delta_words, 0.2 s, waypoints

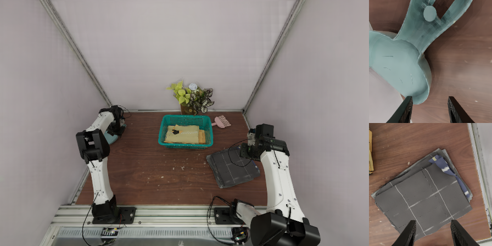R 319 619 306, 9 93 35, 97 0 -26, 45. L -503 750 521, -33 95 -1, 94 32 -12, 44. Camera 798, -1 76 65, 100 1 0

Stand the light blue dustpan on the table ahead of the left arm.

R right 0 tipaway 1 open 1 L left 7 down 13 away 6 tipaway 3 ccw 1 open 1
